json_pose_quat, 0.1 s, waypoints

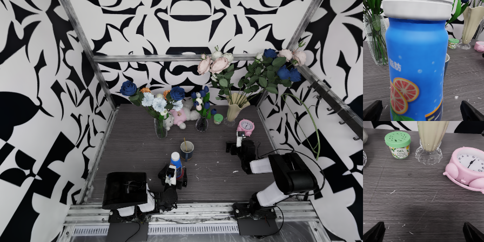R 368 -290 58, 86 -4 -50, -1 -100 6, 94. L 188 82 107, 96 -25 -11, -25 -97 4, 93. Camera -128 69 887, 63 -2 -77, -2 -100 1
{"right": {"position": [0.368, -0.290, 0.058], "rotation": [0.028, 0.866, 0.010, 0.499], "gripper": 0.094}, "left": {"position": [0.188, 0.082, 0.107], "rotation": [0.097, 0.741, -0.080, 0.660], "gripper": 0.093}}

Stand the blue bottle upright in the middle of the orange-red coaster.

{"left": {"position": [0.164, 0.096, 0.113], "rotation": [0.088, 0.755, -0.111, 0.640], "gripper": 0.094}}
